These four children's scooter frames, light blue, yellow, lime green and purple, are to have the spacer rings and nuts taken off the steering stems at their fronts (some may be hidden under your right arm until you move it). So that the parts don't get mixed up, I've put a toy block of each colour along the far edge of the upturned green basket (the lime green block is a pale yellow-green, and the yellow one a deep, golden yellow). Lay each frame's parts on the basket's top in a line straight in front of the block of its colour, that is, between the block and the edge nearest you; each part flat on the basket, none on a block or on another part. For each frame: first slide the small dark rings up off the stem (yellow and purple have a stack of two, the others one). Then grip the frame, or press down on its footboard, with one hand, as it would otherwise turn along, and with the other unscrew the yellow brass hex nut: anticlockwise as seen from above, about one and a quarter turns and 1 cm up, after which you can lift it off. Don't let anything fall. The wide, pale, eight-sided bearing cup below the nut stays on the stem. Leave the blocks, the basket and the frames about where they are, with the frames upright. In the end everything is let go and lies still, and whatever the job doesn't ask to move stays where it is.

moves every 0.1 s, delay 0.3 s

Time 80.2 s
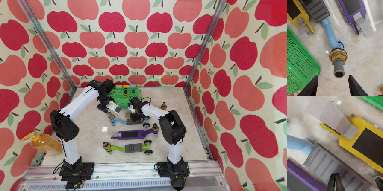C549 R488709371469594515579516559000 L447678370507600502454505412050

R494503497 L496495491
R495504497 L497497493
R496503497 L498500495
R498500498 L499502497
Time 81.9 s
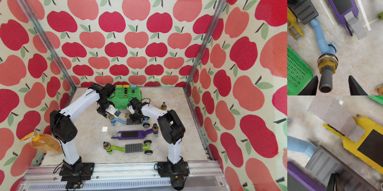C549 R486711370467593514578519559000 L445685366504600496452498412050

R515528487493501491500 L507506507503499498500
R517532485492501490500 L507506507502499498500
R520535482491501489500 L507506507502499498500
R522539479490501487500 L507506507
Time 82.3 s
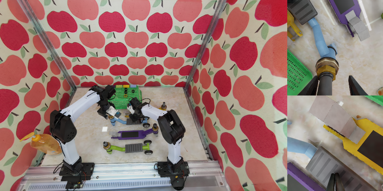C549 R485711370466593515578519559000 L445687366505600497452499412050

R522539479489501487500 L507506507
R522539480489501487500 L507506507
R522539479489501487500 L507506507
R522539480489501487500 L507506507
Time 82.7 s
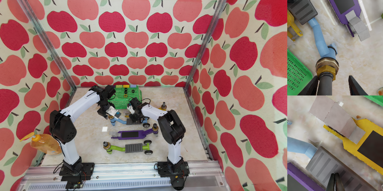C549 R485711370466593515578519559000 L445687366505600497452500412050

R522539480489501487500 L507506507
R522539479489501487500 L507506507
R522539480489501487500 L507506507
R522539479489501487500 L507506507
R522539479489501487500 L507506507502497499468
R522539479489501487500 L507507508502495499468
R522539480489501487500 L505506504500495500483
R522539480489501487500 L501506499497496501500
R522539479489501487500 L501506499496475501500
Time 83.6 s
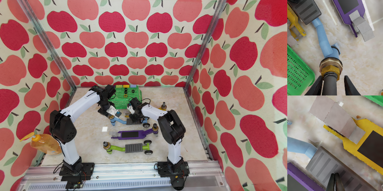C549 R485711370466593515578519559000 L446687368506600500453503412029

R522539479489501487500 L501505499494453500500
R522539479489501487500 L501505499492426500506
R522539480489501487500 L501504499491408500500
R522539479489501487500 L501504499490396500500
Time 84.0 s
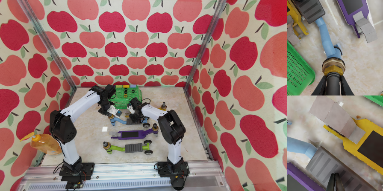C549 R485711370466593515578519559000 L446687368506600501461503408022

R522539479489501487500 L501504500490389500500
R522539479489501487500 L501503500490382500500
R522539479489501487500 L500503500489375500500
R522539479489501487500 L500503500488368500500
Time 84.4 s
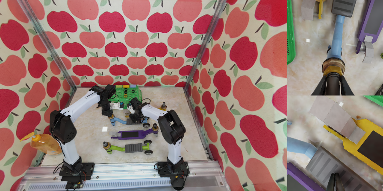C549 R485711370466593515578519559000 L446687368506600501532499405022

R522539479489501487500 L500502500488361500500
R522539479489501487500 L500502500487354500500
R522539479489501487500 L500502500487347500500
R522539479489501487500 L500502500488358500500
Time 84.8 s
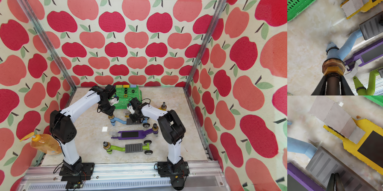C549 R485711370466593515578519559000 L446687368506600500592494460022

R522539479489501487500 L500502500489370500500
R522539479489501487500 L500501500490394500500
R522539479489501487500 L499502500492417501500
R522539479489501487500 L499501501494441501500
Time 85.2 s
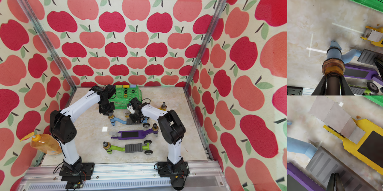C549 R485711370466593515578519559000 L446687368506600500591494541022

R522539479489501487500 L499502501496464501500
R522539479489501487500 L498502501497480502500
R522539479489501487500 L498502501498487502500
R522539479489501487500 L498502501498491502530
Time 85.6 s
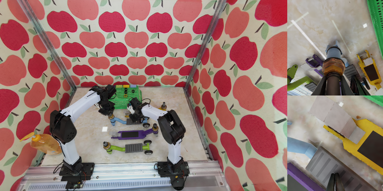C549 R485711370466593515578519559000 L446687367507600499545497589022

R522539479489501487500 L498502501498493502530
R522539479489501487500 L498502501498496502518
R522539479489501487500 L498499501
R522539479489501487500 L498496500
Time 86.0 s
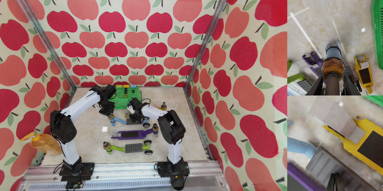C549 R485711370466593515578519559000 L447688367508600499533498594043

R522539479489501487500 L498496500
R522539479489501487500 L498498499
R522539479489501487500 L498499500
R522539479489501487500 L498500501503527500500
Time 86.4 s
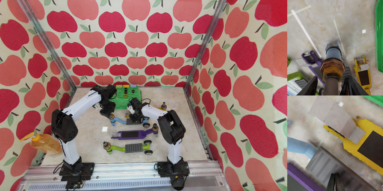C549 R485711370466593515578519559000 L447688367507600498530500595052

R522539479489501487500 L499500501505552500500
R522539479489501487500 L499500501507583500500
R522539479489501487500 L499500501508604499500
R522539479489501487500 L499500501509618499500
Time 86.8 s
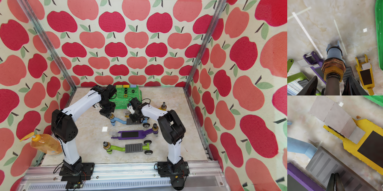C549 R485711370466593515578519559000 L447688367507600497540500592052

R522539479489501487500 L499500501510628499500
R522539479489501487500 L499500501511639499500
R522539479489501487500 L500500501512650499500
R522539479489501487500 L500500501512661499500
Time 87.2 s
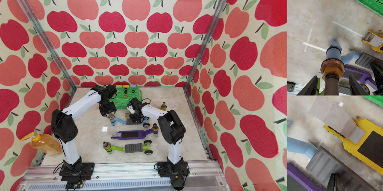C549 R485711370466593515578519559000 L447688367506600497594495535052

R522539479489501487500 L500500501513671498500
R522539479489501487500 L500500501512660498500
R522539479489501487500 L500500501511649498500
R522539479489501487500 L501500501509624498500
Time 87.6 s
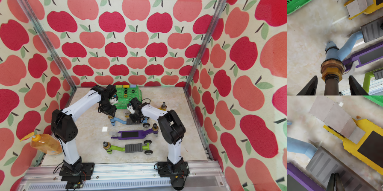C549 R485711370466593515578519559000 L447688368506600498586494450052

R522539479489501487500 L501500501508599498500
R522539479489501487500 L502500501506574498500
R522539479489501487500 L502500501504549498500
R522539479489501487500 L502500501503528498500
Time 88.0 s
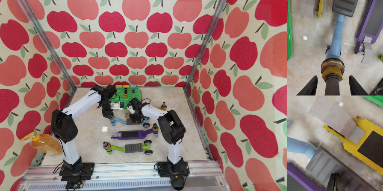C549 R485711370466593515578519559000 L446688368504600498517497401052

R522539479489501487500 L502500501502515498500
R522539479489501487500 L503500501502508498500
R522539479489501487500 L503500501501505498500
R522539479489501487500 L503500501501503498500
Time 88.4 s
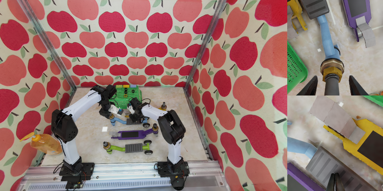C549 R485711370466593515578519559000 L446688368504600498469500405052

R522539479489501487500 L502500501
R522539479489501487500 L502500501
R522539479489501487500 L502500500
R522539479489501487500 L502500499
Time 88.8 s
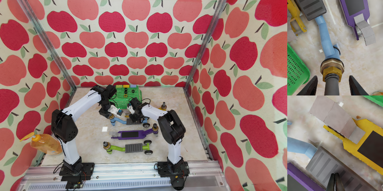C549 R485711370466593515578519559000 L446688368504600498464500407052

R522539479489501487500 L502500498
R522539479489501487500 L501499499
R522539479489501487500
R522539479489501487500
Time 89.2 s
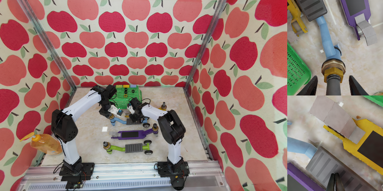C549 R485711370466593515578519559000 L447688368505600499463501407052

R522539479489501487500
R522539479489501487500
R522539479489501487500
R522539479489501487500
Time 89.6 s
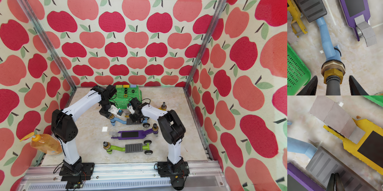C549 R485711370466593515578519559000 L447688368506600498463501407052

R522539479489501487500
R522539479489501487500
R522539479489501487500 L499501500501504500500
R522539479489501487500 L499503500501508500500
R522539479489501487500 L499504500501508500500
R522539479489501487500 L500503501501506500500
R522539479489501487500 L500502502500504500467
R522539479489501487500 L500501502500502500467
R522539479489501487500 L500501501500502500482
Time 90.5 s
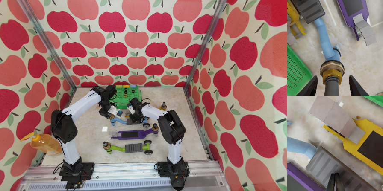C549 R485711370466593515578519559000 L447689367506600499459501409052

R522539479489501487500 L500501501500501500489
R522539479489501487500 L500501500500501500489
R522539479489501487500 L500501500500501500489
R522539479489501487500
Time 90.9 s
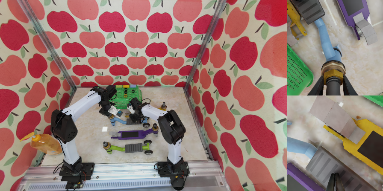C549 R485711370466593515578519559000 L447689368506600499457502410030

R522539479489501487500
R522539479489501487500 L499502500498478500490
R522539479489501487500 L500502500496457500490
R522539479489501487500 L499502500494429500490
